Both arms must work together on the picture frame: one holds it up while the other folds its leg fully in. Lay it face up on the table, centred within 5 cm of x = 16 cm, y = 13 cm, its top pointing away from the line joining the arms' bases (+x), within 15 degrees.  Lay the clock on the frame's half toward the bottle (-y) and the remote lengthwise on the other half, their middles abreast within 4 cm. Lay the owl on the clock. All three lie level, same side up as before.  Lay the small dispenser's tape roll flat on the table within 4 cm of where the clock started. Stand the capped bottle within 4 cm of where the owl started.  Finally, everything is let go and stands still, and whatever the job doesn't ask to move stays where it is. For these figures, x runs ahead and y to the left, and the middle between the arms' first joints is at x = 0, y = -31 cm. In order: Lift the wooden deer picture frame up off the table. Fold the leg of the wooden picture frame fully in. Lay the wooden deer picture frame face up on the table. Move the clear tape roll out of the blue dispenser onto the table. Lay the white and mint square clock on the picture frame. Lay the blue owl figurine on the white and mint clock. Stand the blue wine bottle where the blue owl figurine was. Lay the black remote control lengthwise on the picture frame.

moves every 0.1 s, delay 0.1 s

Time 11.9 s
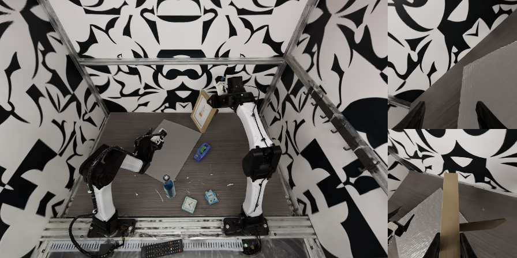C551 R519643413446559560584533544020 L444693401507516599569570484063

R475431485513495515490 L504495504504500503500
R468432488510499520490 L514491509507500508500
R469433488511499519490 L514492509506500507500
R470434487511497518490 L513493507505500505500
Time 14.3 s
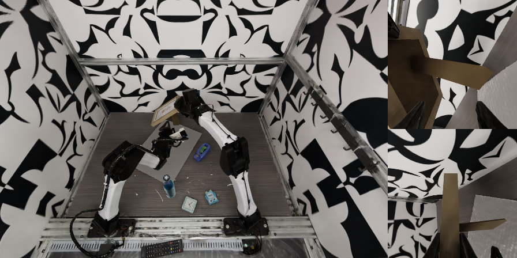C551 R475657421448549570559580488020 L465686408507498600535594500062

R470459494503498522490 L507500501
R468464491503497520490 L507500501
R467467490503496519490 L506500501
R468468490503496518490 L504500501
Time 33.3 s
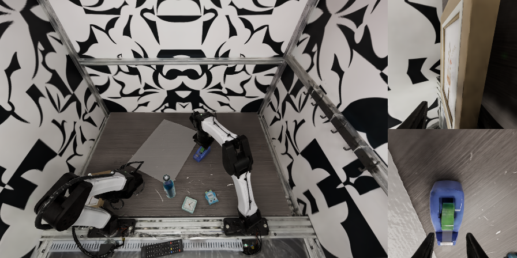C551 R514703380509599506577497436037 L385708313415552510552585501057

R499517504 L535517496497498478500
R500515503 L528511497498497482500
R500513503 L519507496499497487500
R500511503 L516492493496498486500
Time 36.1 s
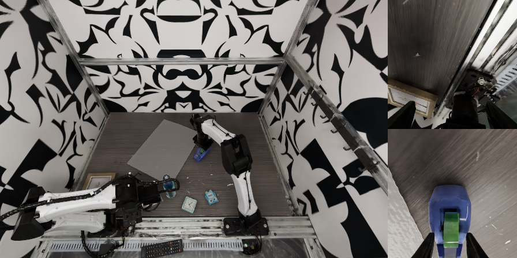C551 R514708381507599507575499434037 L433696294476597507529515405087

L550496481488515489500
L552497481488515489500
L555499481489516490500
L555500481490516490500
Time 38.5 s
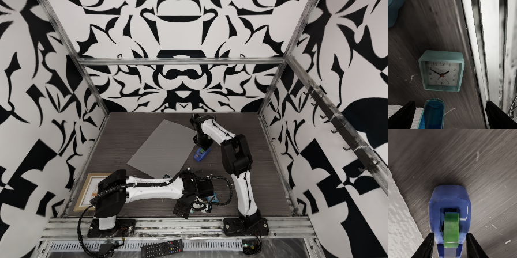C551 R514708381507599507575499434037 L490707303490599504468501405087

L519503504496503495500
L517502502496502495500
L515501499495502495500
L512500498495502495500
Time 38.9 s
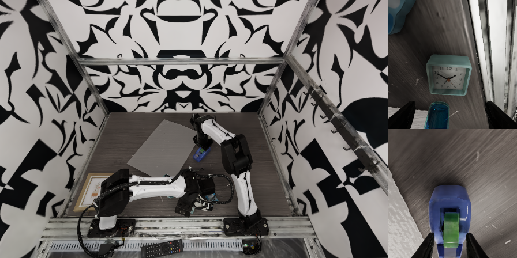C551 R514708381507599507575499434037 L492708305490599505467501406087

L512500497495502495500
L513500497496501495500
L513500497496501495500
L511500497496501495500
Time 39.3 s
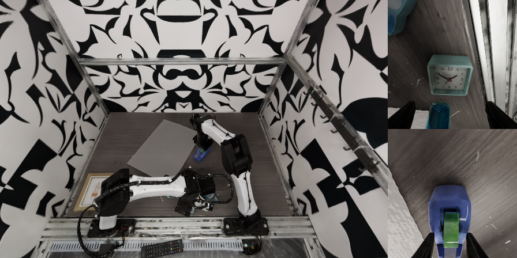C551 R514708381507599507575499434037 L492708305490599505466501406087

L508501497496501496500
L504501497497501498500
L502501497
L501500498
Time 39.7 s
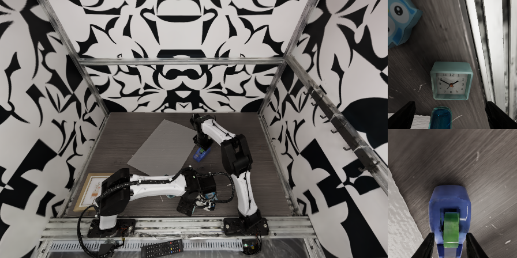C551 R514708381507599507575499434037 L495708305495600502465500406087

hold
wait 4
L499511500
L499522501500501500500
L499532501500502501500
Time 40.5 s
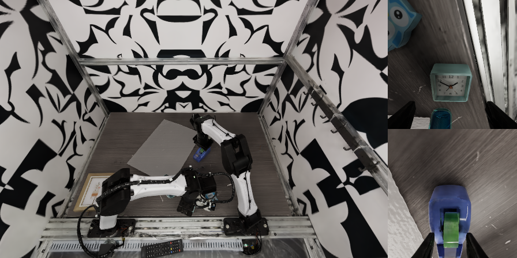C551 R514708381507599507575499434037 L495709305495600501465500406087

L497538500500503501500
L498532501
L499523501
L501512502
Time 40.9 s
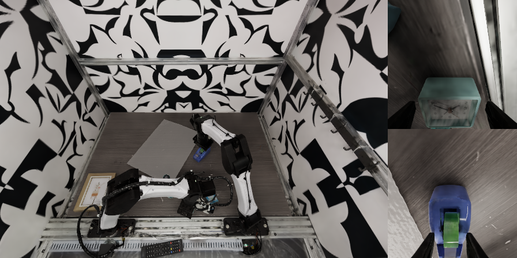C551 R514708381507599507575499434037 L495718305494600501463499407087

L499507501
R500500500500501500463 L496506500500500501460
R500500500500501500463 L494505500500500501460
R500500500500501500484 L494505500500500502460
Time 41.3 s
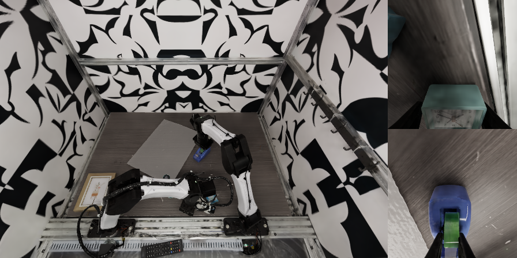C551 R514708381507599507575499434017 L496719305496600502462500407069

R500500500500500500484 L494505500500500502460
R500500500500500500484 L494505500500500502460
L494505500500500502460
R500484499 L492490497
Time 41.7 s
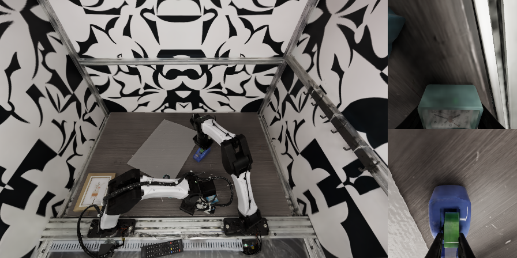C551 R514708381507599507575499434017 L496719305496600502462500407059

R499469498500499501490 L491475495499499502490
R495460491500496504490 L483462487499496502490
R491457482500493507490 L478449479499493501490
R488467471500490511490 L475446473499490498490
R484476466500487513490 L471452469498489498490
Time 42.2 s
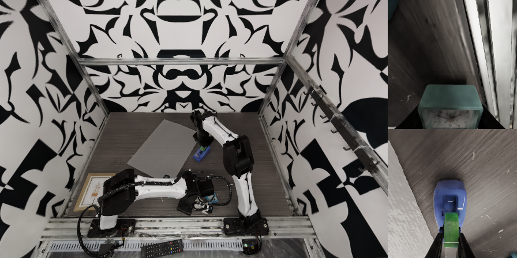C551 R514701381506600507576500435017 L492715304493600500465498406059

R482488464500486514490 L468464468497488500490
R477495467501485515490 L464471472497487501490
R475498469503484517490 L462472475497485501490
R475497470504484518490 L462471478498485500490
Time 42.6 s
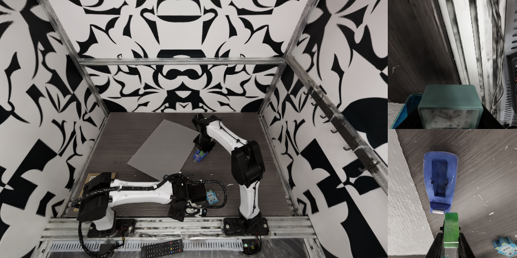C551 R512696367494600505582508443017 L483703294494600498474497403059

R475496471505484519490 L461470483498485499490
R475495472506484520490 L459472487498484499490
R475496472506484519490 L457475490498484500490
R475496471506484519490 L455476493498484500490
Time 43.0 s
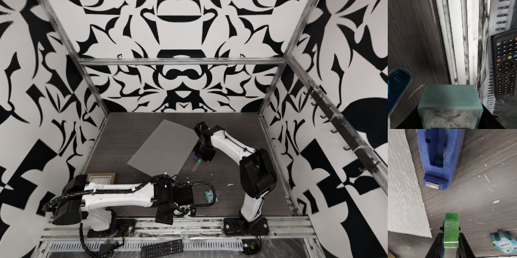C551 R509697357481598504586519452017 L473697290495600497486496401059

R475496470506484520490 L454478497498483500490
R477496470506484520490 L454479500498483500490
R477496469507484520490 L453481502498482500490
R477496468507484521490 L452482501498481500490
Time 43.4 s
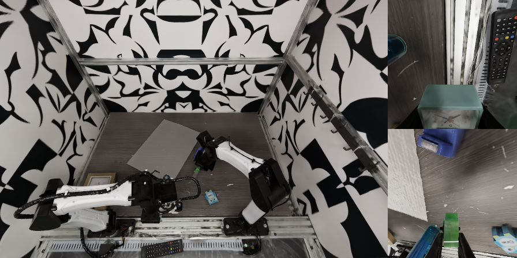C551 R506699344465594502587533464017 L458691290497600494502494400059

R478496470507484520490 L454485501498482500490
R478495468507483522490 L454487502498481501490
R478495466508482523490 L454489504498480502490
R480494470507484521490 L462492503499482502490
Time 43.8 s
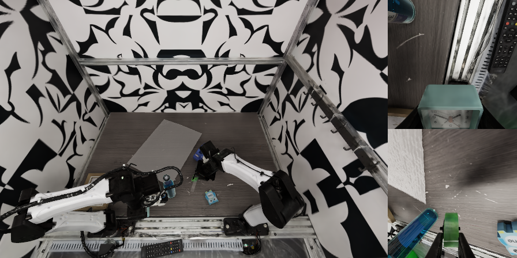C551 R503701334453588500585545474017 L447688291500600493519493402059

R480493468507483522490 L465495504499482502490
R479492467508483523490 L467497507499481502490
R481493471507484520490 L473498507500484502490
R481495470507484521490 L475500510500483503490
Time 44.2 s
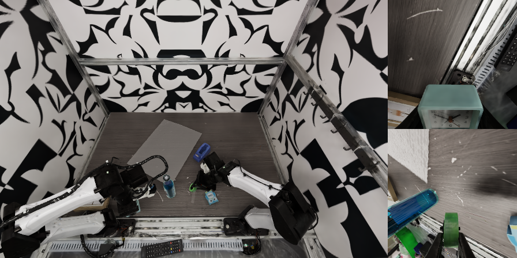C551 R502703322440580496580559486017 L436687295500600492540493409059

R481498472507484522490 L475502514500482504490
R483512473507485521490 L471504520501478505490
R484520478507486519490 L471505521501478505490
R483510491507490516490 L480503514502487504490
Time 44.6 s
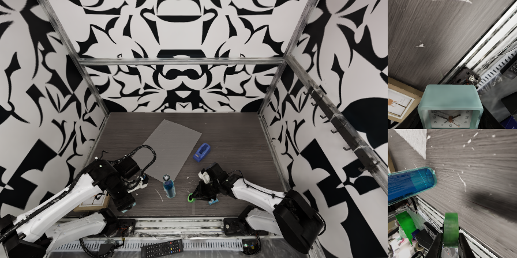C551 R500707311431571490572569495017 L429688299500600491561493421059

R483502499507492513490 L479504516502487504490
R483494505508494512490 L477506519502485504490
R486497504507495510490 L470508524502479505490
R490502499505495508490 L467509525502478506490
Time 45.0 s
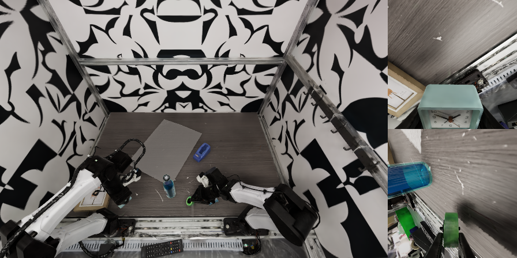C551 R499714309426566488567574500017 L420690305499599489579494438059

R492501498504495507490 L465509524502479506490
R492498499503495507490 L463509524503479506490
R493498498503495505490 L460508522503479507490
R495498497502496504490 L459508521503479507490
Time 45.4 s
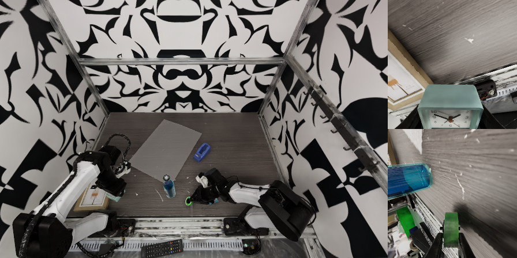C551 R498715309425565489565576502017 L411694312498599486591496460059

R496498497502496504490 L470505515503486506490
R496498497502496504490 L469504514503486506490
R496498497502496504490 L465504515503485506490
R496498497502496503490 L469503512502486505490
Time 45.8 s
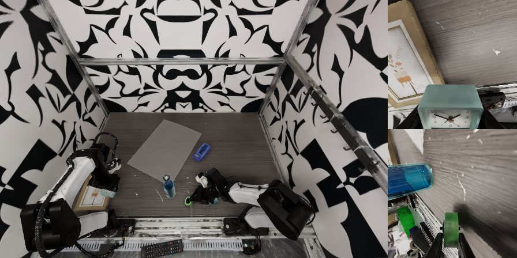C551 R497715309424564489564577502017 L401698316497599485598500479059

R497498498501497502490 L469506513503488506490
R498498499 L473507514504490506490
R498498500 L473508513504490505490
R499498500 L479511510503492505490
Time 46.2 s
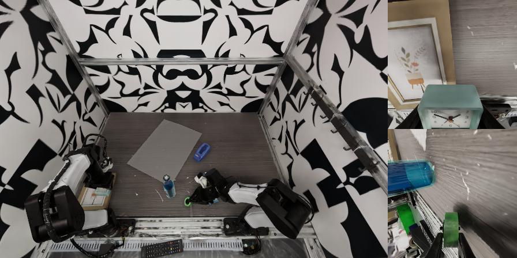C551 R497715308423563487563578505017 L391702319498599484600502498059

L485512507503495504490
L490512504502497504490
L491510503502498504490
L492507504502498504490
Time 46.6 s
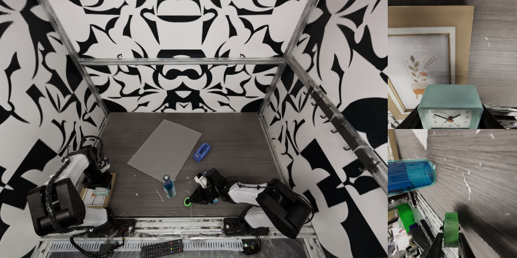C551 R496715308423562487562578505017 L388707320497599485600503503059

L492506503501498504490
L492505502501498503490
L492506501501498503490
L492505501501498503490
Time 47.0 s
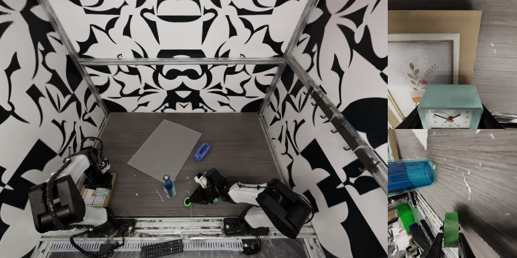C551 R496715308423562487562578505017 L387710321497599485600504504059

L494502501501499503490
L495499502501499503490
L495498501500499503490
L495498501500499503490
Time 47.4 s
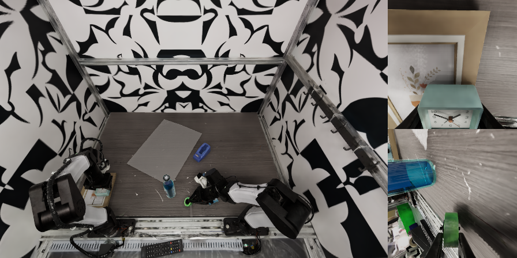C551 R496715308423562487562578505017 L386712321497599486600504506059

L495498500500499503490
L495498500500500503490
L496498500
L496498500
L497498500
L499498500
L500498501
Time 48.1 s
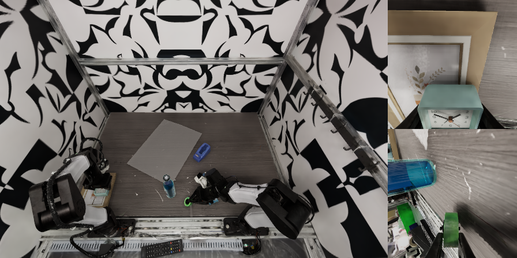C551 R496715308423562487562578505017 L385712321494599485600507505059

L501498501
L501498501
L501498501
L501498501
L501498501
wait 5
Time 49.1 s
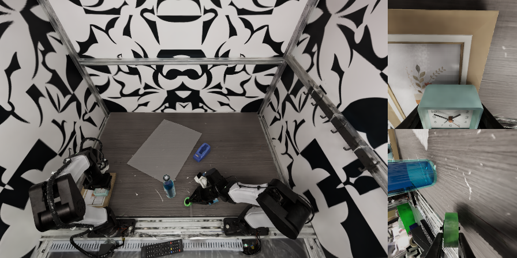C551 R496714308423562487562578505017 L385711321494599485600507506059

hold
hold
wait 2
R497502500 L500502500
R495504500 L500503500
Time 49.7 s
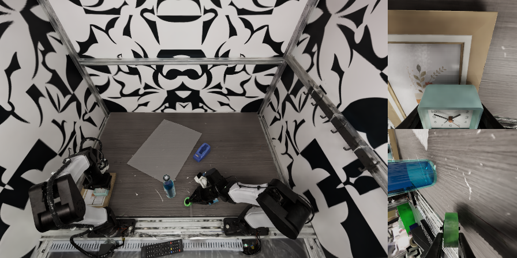C551 R496714308423562487562578505017 L385711321494599485600507506059

R495504501501500500514 L500503500500500500523
R497503503501501500506 L500503500500500500523
R498502504 L500503500500500500520
R499502504 L500503500
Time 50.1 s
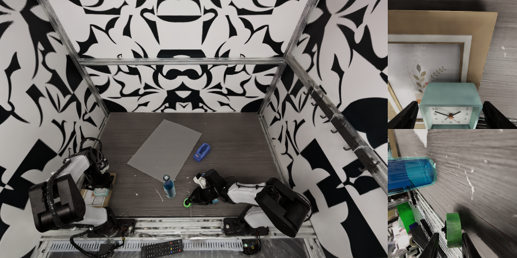C551 R495715308423562486562578505025 L385711321494599485600507506080

R499502503 L500503500
R499502503 L500503500
R500502502 L500503499
R502504501 L502488501
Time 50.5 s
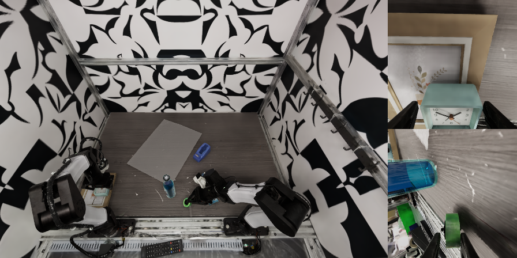C551 R495715308423562487562578506023 L384711321494599486600507506080

R504506501 L505473502
R505507501 L505465503
R507509500 L513462510500499500500
R509510499 L521465511
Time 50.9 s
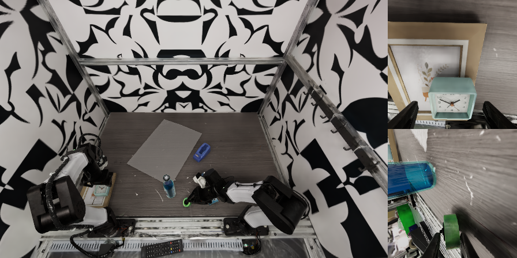C551 R495716309423562487562578506023 L384706323493599487600508506080

R509509497 L522474508497498499500
R513508495 L526482511497496498500
R516506494 L530490513496495498500
R519505495 L534492518496495498500
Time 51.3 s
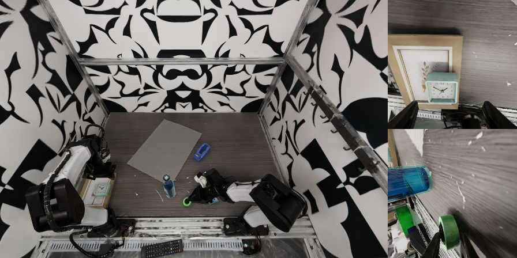C551 R496717310423562489562578506023 L390697329492599490599509506080

R518495492499497500500 L537493521498494498500
R516484491499496500500 L537495521499493498500
R513477490499496500500 L538496520498493499500
R512475495500496499500 L539498519498493499500
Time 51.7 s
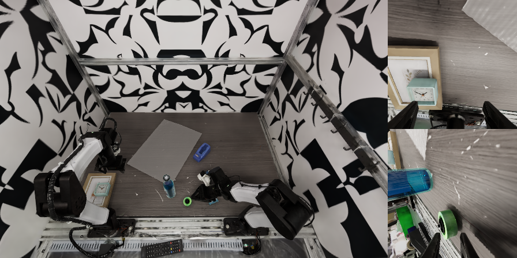C551 R500715312422562491562578507023 L401695337493599489599508506080

R513476499501497497500 L540498518499493499500
R515478500502497496500 L540499516499493499500
R517480503505497495512 L541499514499493500500
R518483506507496493512 L542500513499493500500
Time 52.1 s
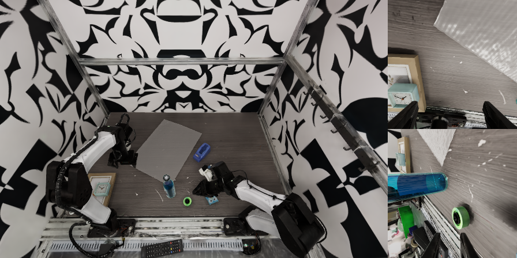C551 R502704315422562495561578513025 L415695345493599489599508509080

R519486509508496492506 L542501511499493500500
R522491511510496490508 L542501509499492500500
R525494512511497490508 L543501508499492500500
R527496512512497489505 L542502507499493500500
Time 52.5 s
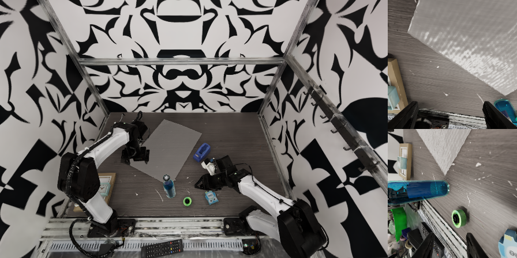C551 R506698321425566501565573522039 L429695349494599491599507513080

R528497513512496488509 L543503505499493500500
R529497515513495488509 L543503503499493500500
R529498515513495488500 L543503502499493500500
R531499515511494487508 L543503500499493500500
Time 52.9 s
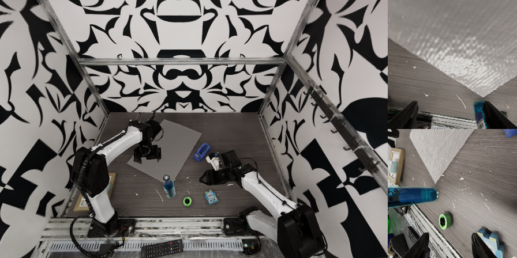C551 R513696329432572511571563532050 L444696352495600492598506517080

R531500515510494486508 L543504499499493501500
R531499516510493486505 L542505497499493501500
R532498515510493486507 L542506495499493501500
R534498516509492486507 L542506493499493501500
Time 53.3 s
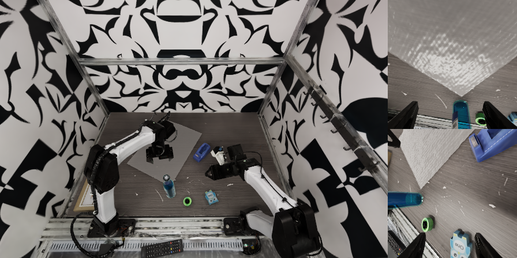C551 R522694337440578519577549541060 L459697353496600494598505521080

R534498516509493486500 L542506493500493501500
R534497516508492486500 L542506491500493501500
R534496515508492486500 L541507489500493501500
R533495516507492486500 L539508488500493501500
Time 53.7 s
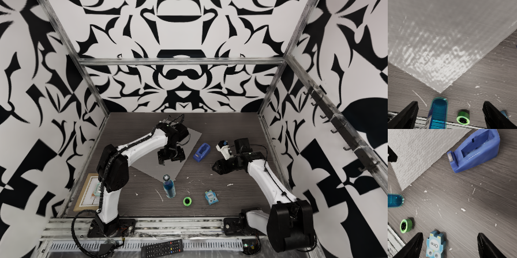C551 R530692344448582526580536548065 L472698352498600496597503524080

R534495516507491486500 L538509485499493501500
R534495516506491486500 L538509482499493501500
R534495515506492486500 L537509481499493501500
R527497510504493489500 L536510478499494501500
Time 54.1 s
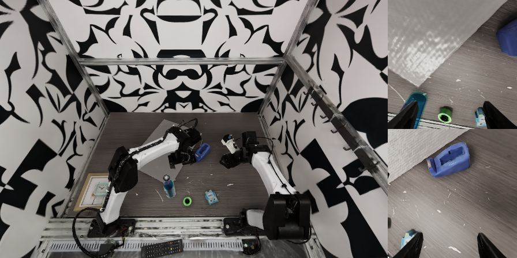C551 R542689354459585533581518556065 L487699347500600498596501529080

R521498505502493492500 L534511475499493502500
R516500501500494494500 L532511474499493502500
R514500500499495495500 L531512472499493502500
R512500499499496495500 L530513470499494503500
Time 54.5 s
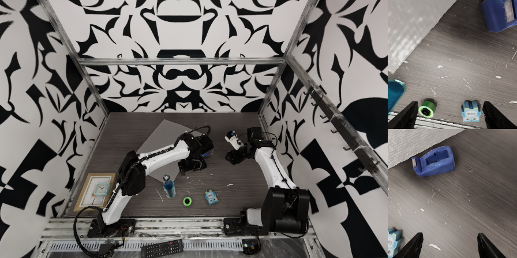C551 R548687359465586537580507560065 L500701340501600500595499533080

R511500499499497496500 L528513470499494503500
R510500499499497497500 L527514468499494503500
R510501498498498497500 L524515467499493503500
R509501498498498498500 L522514469499494503500
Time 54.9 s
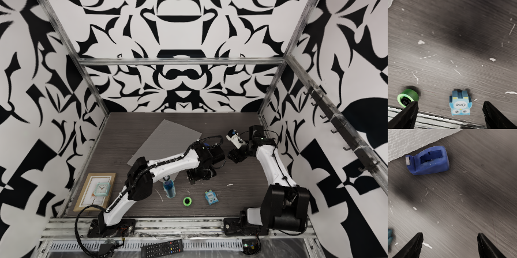C551 R551686361467586538578503562065 L510703331502600500594498535080

R506501496498498498500 L514512478500495503500
R505502495497499499500 L511511482500495503500
R503502494497499499500 L508510485500495504500
R503502494497499500500 L509511486500496503500
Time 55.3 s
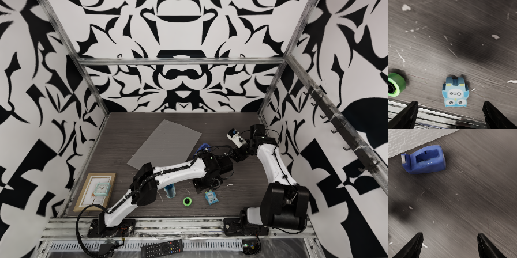C551 R553686362469587539578500563065 L517706322502600500592498539080

R503502494497499500500 L506512488500497504500
R503502494497499500500 L504511487500498504500
R503502494497500500500 L504510490500498504500
R502502494497500500500 L502509492500498504500
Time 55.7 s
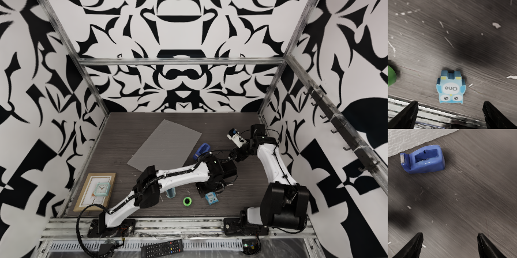C551 R553686362469587539577499564065 L521707318503600500591497542080

R503502494497500500500 L501509493500499504500
R502502494497500501500 L500510492500499504500
R502501494497500501500 L500510492500499504500
R501501495 L499509494500500504500
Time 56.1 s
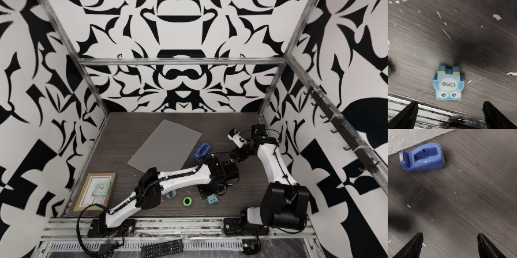C551 R554686362470587538577499563065 L523707316503600500590497543080

R499501497 L498509497500500504500
R498500499 L497508499500500504500
R498500500 L496508499500500504500
L496508499500500504500
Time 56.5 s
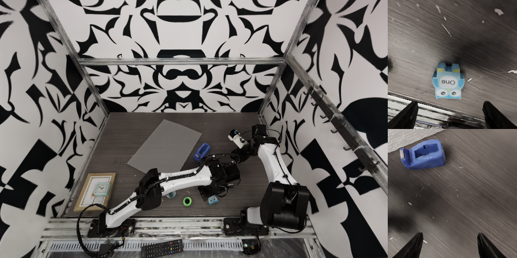C551 R555686361470588536577500563065 L523708315503600500590497543080

L496508499500500504500
L496507499500500504500
L497504499501500503500
L498501500
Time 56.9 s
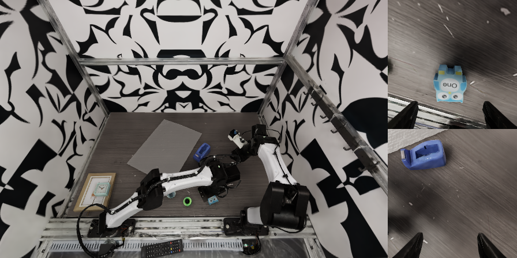C551 R554686361469588536577501563065 L523710315500600500590500544080

hold
hold
hold
hold
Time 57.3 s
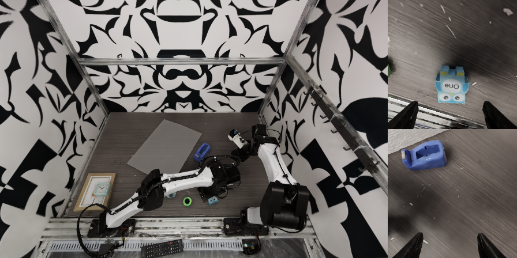C551 R554686361469588536577501564065 L522710315499600500590501543080

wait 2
L501509500
L501520499500501500500
L501530499500502500500
L501536499
L503530499
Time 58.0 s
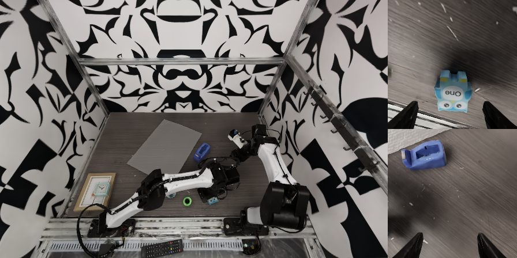C551 R554686361469588536577501564065 L522714315498600501590502543080

L505524499500502498500
L505515499
L504510499
L502508498499502499460
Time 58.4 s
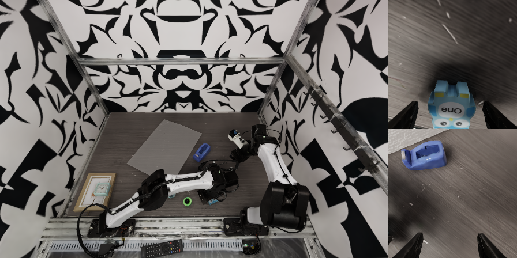C551 R554686361469588536577501564065 L522720315499600501590500543080

L500508498499502500460
L499508498499502501460
L498508497499502501460
L498507498499502501460
